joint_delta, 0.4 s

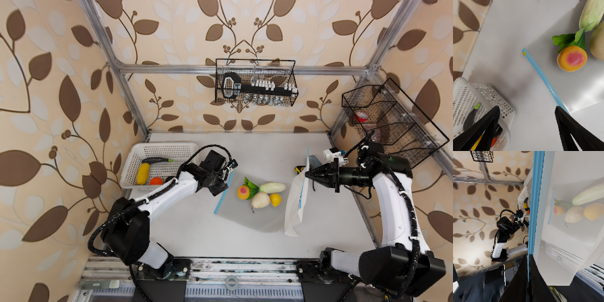R joints -15 73 79 -86 -65 12, 238 -210 323, 30 86 -41, -15 -38 -91, 3. L joints -35 86 64 -38 -9 26, 323 113 151, 49 -16 -86, -77 -54 -34, 83. Camera -123 62 889, 63 1 -78, 1 -100 0

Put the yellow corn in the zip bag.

R500500500500500500497 L591476533410499479495
